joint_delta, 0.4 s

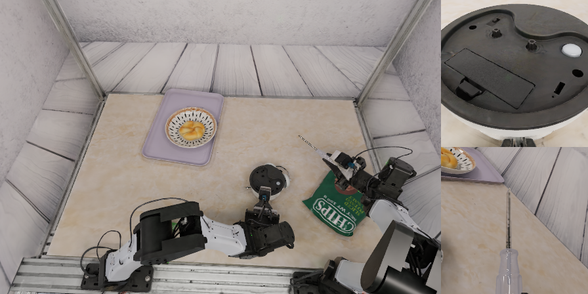R joints -28 77 31 13 -62 -58, 336 -316 170, 77 59 -25, 63 -62 46, 17. L joints -77 127 70 7 -54 -49, 238 -129 42, 88 -20 -43, -18 -98 9, 6. Camera -96 -1 867, 55 3 -83, 4 -100 0

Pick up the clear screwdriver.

R500496497513475503483 L500527476492455496494
